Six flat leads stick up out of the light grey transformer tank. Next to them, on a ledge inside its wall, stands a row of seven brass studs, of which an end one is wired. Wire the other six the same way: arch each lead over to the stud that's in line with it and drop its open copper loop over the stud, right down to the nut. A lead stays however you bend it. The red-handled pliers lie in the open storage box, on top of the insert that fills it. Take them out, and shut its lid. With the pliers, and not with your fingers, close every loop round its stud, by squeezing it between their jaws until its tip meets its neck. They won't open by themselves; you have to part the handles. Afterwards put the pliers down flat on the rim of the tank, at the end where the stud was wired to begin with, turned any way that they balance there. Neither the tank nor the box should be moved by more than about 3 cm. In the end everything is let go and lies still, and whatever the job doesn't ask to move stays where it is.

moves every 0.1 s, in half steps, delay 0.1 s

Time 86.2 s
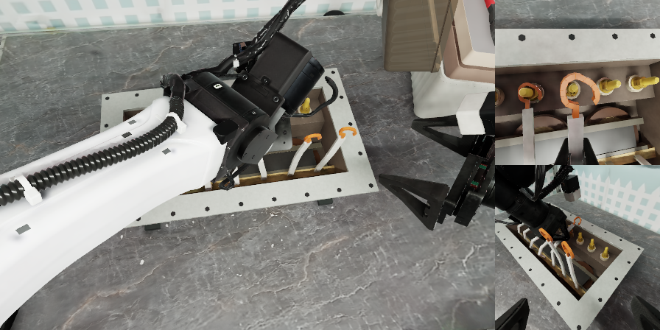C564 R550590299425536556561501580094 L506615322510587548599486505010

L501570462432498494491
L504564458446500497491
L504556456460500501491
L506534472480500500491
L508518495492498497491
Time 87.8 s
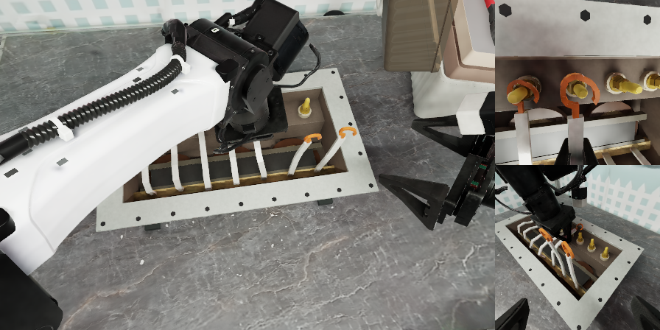C564 R550590299425536556561501580094 L506618323513595529598483511010

L502516496
L502512494
L503510492
L501508492
L501506492
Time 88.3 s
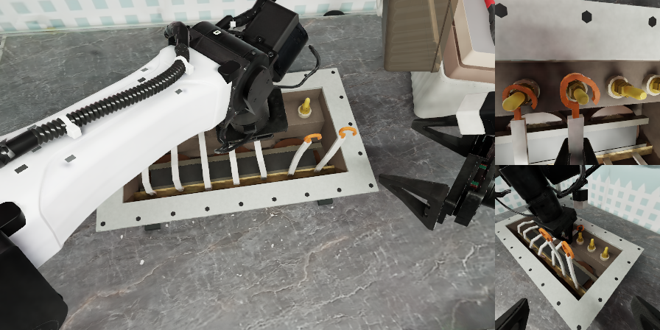C564 R550590299425536556561501580094 L506619323513595529598483511010

L501504492
L501504492
L501504492
L499502492
L499502494
L498500496
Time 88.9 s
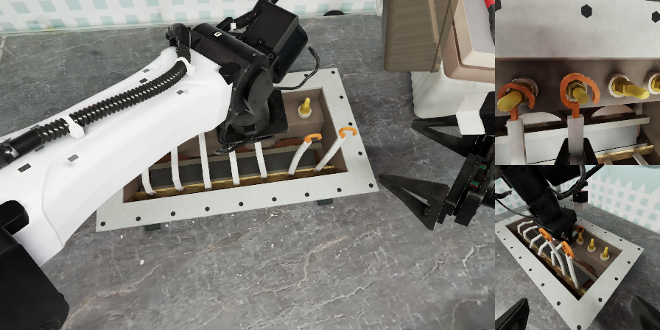C564 R550590299425536556561501580094 L507620323514595528598482511010

L498498496
L496498498
L496498498
L506496495500500500491
L515494491498502500491
L521494488496502498491
L529492486494504496491
L529492488496504496491
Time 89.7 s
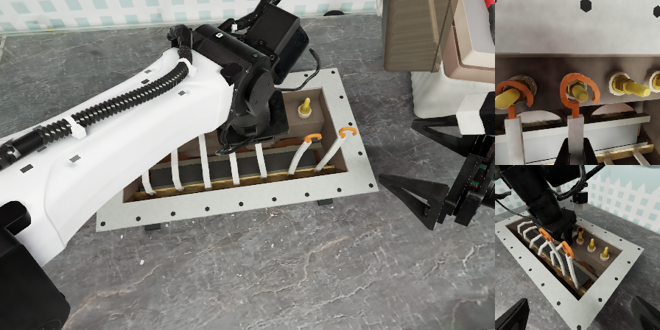C564 R550590299425536556561501580094 L507620322513595527598483511010

L527492488496504496491
L527496490495502494491
L525500492493502493491
L525502494491502491491
L525504494489502491491
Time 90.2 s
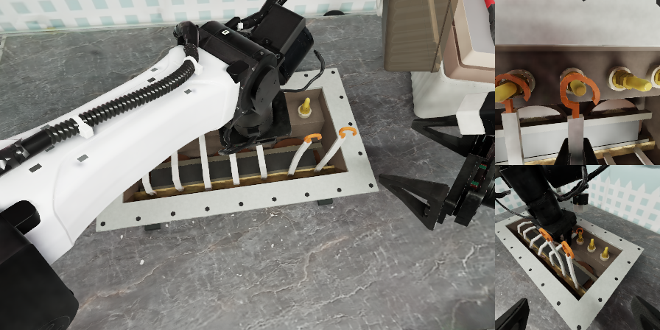C564 R550590299425536556561501580094 L507620321512596525598485511010

L523506494487502491491
L520508496485500489491
L520508498485500489491
L518508498485500489491
L516508499485500489491
